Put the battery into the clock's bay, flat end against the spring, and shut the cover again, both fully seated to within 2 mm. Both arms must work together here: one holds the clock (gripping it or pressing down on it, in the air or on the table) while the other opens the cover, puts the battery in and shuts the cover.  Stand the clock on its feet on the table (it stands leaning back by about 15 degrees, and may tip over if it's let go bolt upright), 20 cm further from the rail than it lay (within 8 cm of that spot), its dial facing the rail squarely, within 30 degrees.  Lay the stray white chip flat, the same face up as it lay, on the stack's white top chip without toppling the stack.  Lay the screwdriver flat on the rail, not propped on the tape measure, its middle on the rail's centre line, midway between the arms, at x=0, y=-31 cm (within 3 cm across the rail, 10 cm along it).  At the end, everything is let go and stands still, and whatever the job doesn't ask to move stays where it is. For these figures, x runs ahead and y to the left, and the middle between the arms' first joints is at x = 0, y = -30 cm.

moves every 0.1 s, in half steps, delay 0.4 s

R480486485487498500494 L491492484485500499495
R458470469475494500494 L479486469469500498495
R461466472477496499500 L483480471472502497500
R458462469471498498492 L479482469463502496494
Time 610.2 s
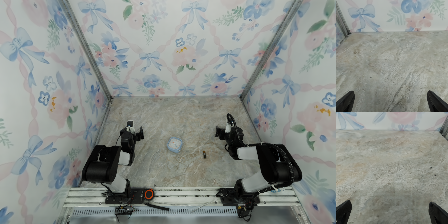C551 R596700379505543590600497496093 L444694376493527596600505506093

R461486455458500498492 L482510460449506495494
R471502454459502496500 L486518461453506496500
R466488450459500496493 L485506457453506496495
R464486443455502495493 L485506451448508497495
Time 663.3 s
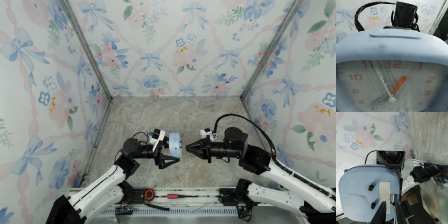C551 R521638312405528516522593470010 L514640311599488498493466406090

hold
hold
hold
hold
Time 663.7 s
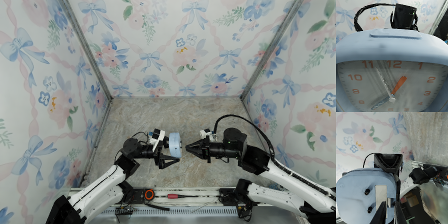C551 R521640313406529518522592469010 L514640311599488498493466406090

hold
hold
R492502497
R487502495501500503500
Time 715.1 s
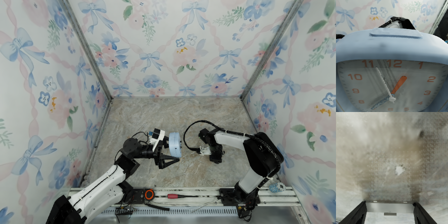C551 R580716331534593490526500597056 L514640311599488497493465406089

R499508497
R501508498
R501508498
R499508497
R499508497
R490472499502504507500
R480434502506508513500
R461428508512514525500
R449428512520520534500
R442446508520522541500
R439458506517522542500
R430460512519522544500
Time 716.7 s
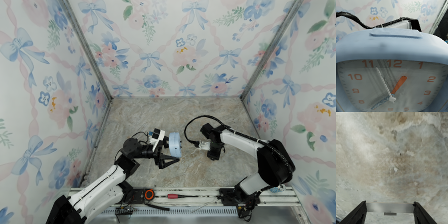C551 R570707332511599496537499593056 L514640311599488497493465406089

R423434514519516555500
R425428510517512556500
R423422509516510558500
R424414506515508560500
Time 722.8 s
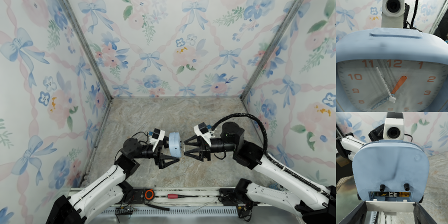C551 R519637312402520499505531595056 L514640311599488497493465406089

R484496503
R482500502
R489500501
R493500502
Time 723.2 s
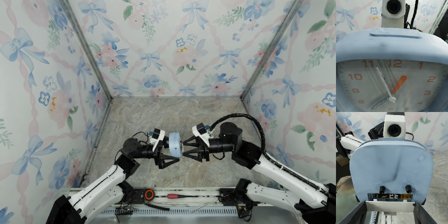C551 R517637312402521498505531595056 L514640311599488497493465406089

R496500501
R496500501
R496500501
R496500501
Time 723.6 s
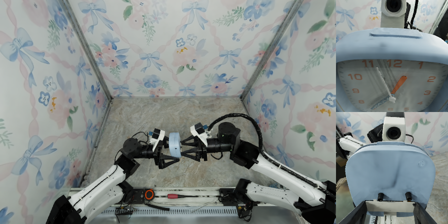C551 R516637312402521499505531595056 L514640311599488497493465406089

hold
hold
R496500501500500500514
R496500501500498500508
R496500499
L501502504
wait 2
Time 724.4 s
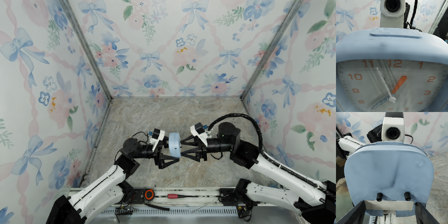C551 R516637312402520499506530595063 L513640311599487497493466406089

hold
R507498498
R515496499
R519494500
R516496495
R515494494500498500495
R513494494500498500495
R513492494502498501493
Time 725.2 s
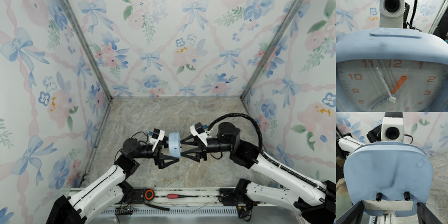C551 R516637312402520499505531595064 L513640311599487497493466406089

R512492496502500501493
R512492496501500503493
R510492497501500503493
R507496498502500501493
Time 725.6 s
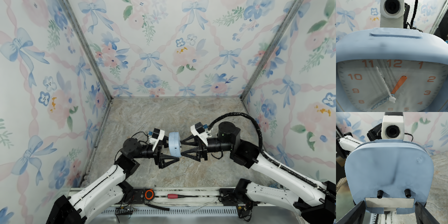C551 R516637312402521498505532595059 L513640311599487498494466406089

R502502501500500500493
R500504500501500498493
R500502500500500500493
R499502502500500500493
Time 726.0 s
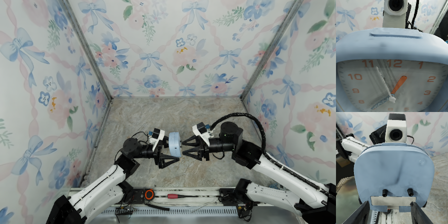C551 R517636312402520498505531595048 L514640311599488498494465406089

R500500500500500500493
R499500502500500500493
hold
hold
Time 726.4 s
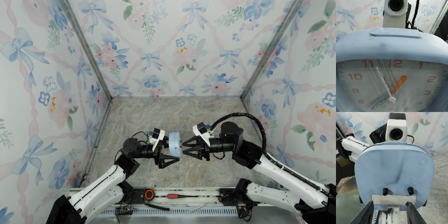C551 R518636311402520498505531595038 L514640311599488498494465406089

hold
hold
hold
R494502500
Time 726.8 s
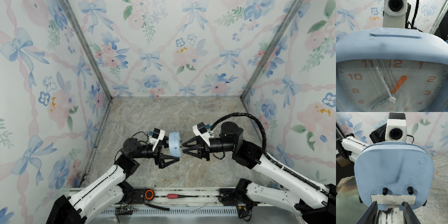C551 R518636311402520498505531595031 L514640311599488498494465406089

R487504500
R487502500
R484500503
R482498502
R484496503
R490494503
R494492504
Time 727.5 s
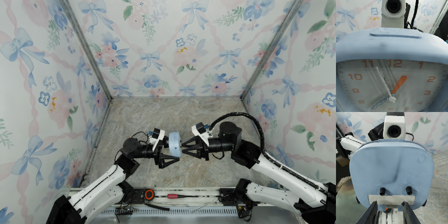C551 R517637312402521498505532595031 L514640311599488498494465406089

R495492502
R495492502
R495492502
R495492502
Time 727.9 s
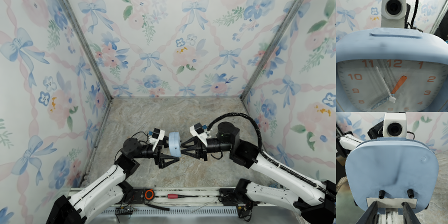C551 R516638312402521497504532595031 L514640311599488498494465406089

R496492501
R496492501
R525486502
R554482502
R560482497
R570492505 L508500526496490501490
R570510511497492497500 L516500552491480501490
R578524525494494494500 L523500575489472502490
R553520506496490494500 L515502562490474503490
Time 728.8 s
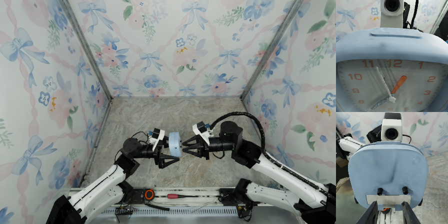C551 R519636314402520501507531595031 L514640311599488498494465406089

R542524500494494492508 L514506570490470503490
R538532507492502487508 L514506577490466505490
R542538521490512486505 L518510584490466505490
R538544526489518483510 L515518592489462507490
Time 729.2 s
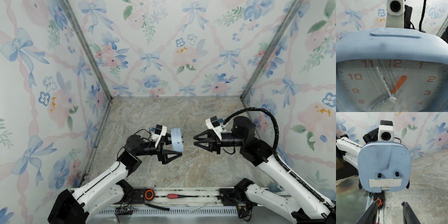C551 R531635320402519506512530595031 L516640318599489505500461408089

R528546522488522481510 L512522595490460509490
R524544521488524479505 L509520590492462510490
R527546526489528477509 L507524591494460511490
R533546528489532477509 L505528590494458513490
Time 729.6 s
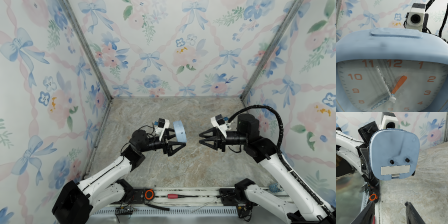C551 R537638324403524511518530594040 L519641328598493519514456411089

R533542526491530478505 L503530584494462513490
R540542526491532478509 L500534587495462513490
R543544528491534478509 L497536588497460516490
R543540523491532478505 L498534580497464514490
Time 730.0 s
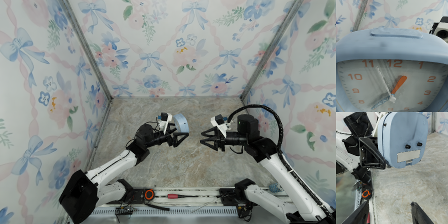C551 R541643328408533520531531590053 L522644342593499536531451419089

R545542522491534478510 L494538578497462516490
R550546521489536477510 L492540580498460518490
R547542518490532480505 L490536571499464516490
R554546516489534477509 L487542574500462519490
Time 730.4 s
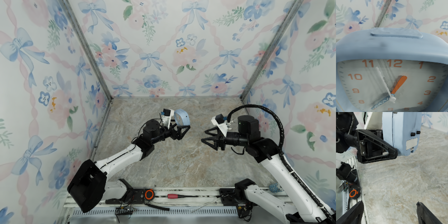C551 R545648333415542533547529584064 L523650354585508552548450428089

R560550516487538476509 L483548574499462521490
R556548511486534478505 L484542564500466519490
R561548508487536476510 L482548566499464523490
R565552508486538474509 L479552567500462525490
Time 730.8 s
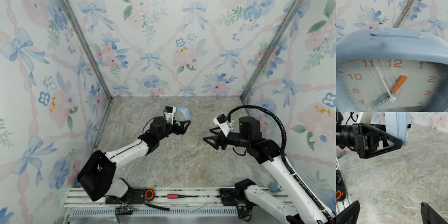C551 R551651337426550545561523576075 L524657365574517565563451440089

R558548505486532478505 L481542555501468522490
R566548504487536476500 L475552555500466525490
R575550503488538475500 L470558557499462527490
R563544496488532479500 L475546548500468523490
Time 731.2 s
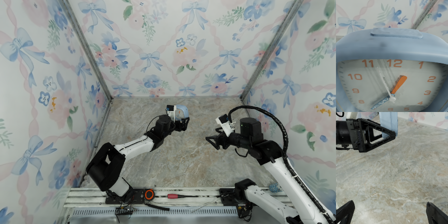C551 R558655339439557555574517565088 L523664375561525575577457453089

R570546494487536476500 L469556547499464527490
R579552491486538472500 L463562546500462532490
R565548490486532478500 L470544538502470526490
R546540488488522485500 L464554536500468530490
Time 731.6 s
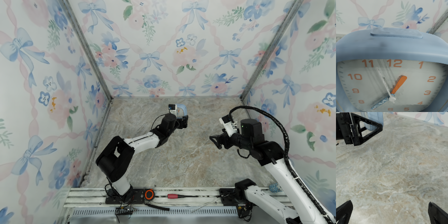C551 R566658342455564563585509552091 L521672384545532583587465466089

R525534488488512492500 L459560534501464534490
R517530487489508496500 L461572539501462534490
R513530487489506496500 L458588536500464536490
R511528487490506499500 L459586528500468532490
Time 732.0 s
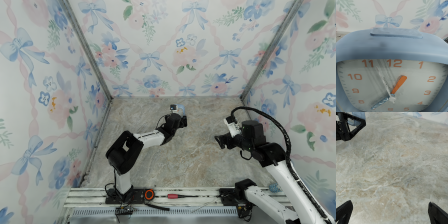C551 R574661342471568567592501539091 L518680390529538588595475479089

R508524488490504499500 L464582526502476524490
R505514491494502500500 L474570525506484515490
R503506497 L481560525508488507490
L485550525508492503490
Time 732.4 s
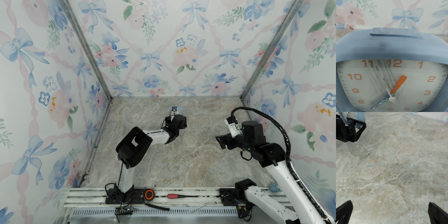C551 R576662342474570567593499537091 L515692396510542590599489494089

L487526519508492501490
L485518518508494501490
L483516518508494501490
L483522518508494503490
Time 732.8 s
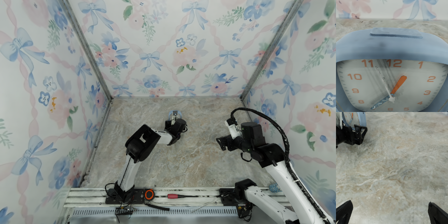C551 R577665341476572565594500535091 L514706398502544590600497499089

L483528513505494504490
L482526511503494503490
L482522511503494503490
L482518511503494503490
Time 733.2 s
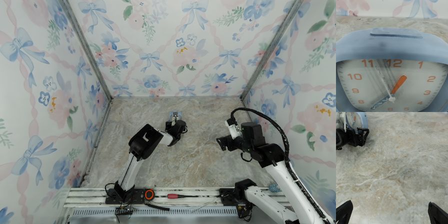C551 R577665341476572565594500535091 L514709399502542591600496499089

L482522509503494503490
L481520506503494503490
L481516506503494503490
L481510506503494503490
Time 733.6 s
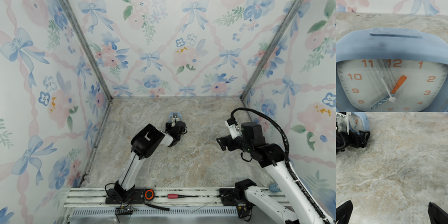C551 R577665341476572565594500535091 L514713400502542591600496499089

L482508504503494503490
L480508504502494505490
L480510504502494505490
L480510502501494504490
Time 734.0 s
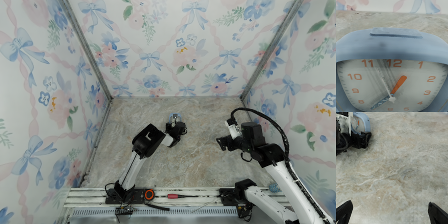C551 R577665341476572565594500535091 L514714400502542591600496499089

L483510500
L490508499
L495506496
L498508495
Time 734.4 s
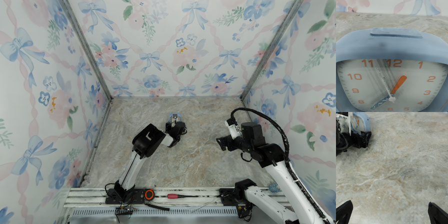C551 R577665341476572565594500535091 L514714401501540592600496500089

L498508495
L499506496
L499506496
L499506496
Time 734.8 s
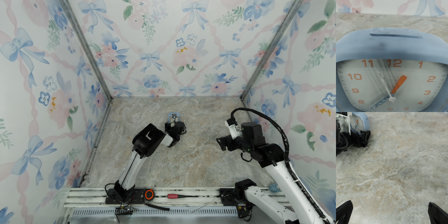C551 R577665341476572565594500535091 L512714401499540592600497502089

L499506496
L499506496
L501506498
L501506498
L501506498
